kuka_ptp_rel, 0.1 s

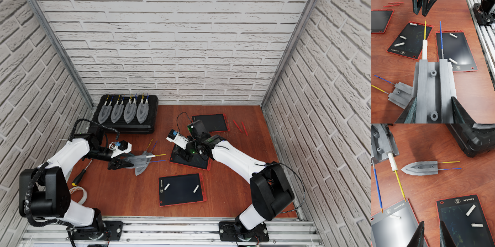R joints 34 89 63 -26 -24 -25, 301 -23 163, 24 65 -72, 93 -38 -3, 17. L joints 5 86 57 -61 55 89, 257 184 156, 6 -82 -57, -100 -8 1, 42. Camera -134 -58 910, 63 0 -78, 0 -100 1

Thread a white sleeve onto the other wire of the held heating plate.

R: PTP_REL {A1 0.01, A2 1.15, A3 -1.21, A4 3.56, A5 2.07, A6 2.31}
R: GRIP(17.2)
L: GRIP(0.0)
